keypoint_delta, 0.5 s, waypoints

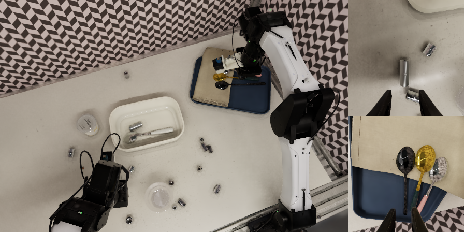R 245 670 454, 0 100 5, -9 -5 100, 19. L -172 707 68, -4 95 32, 100 1 9, 36. Camera 766, 1 92 40, 100 -1 0

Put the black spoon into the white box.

R509530511500499501501501492 L500500500496500500504500500
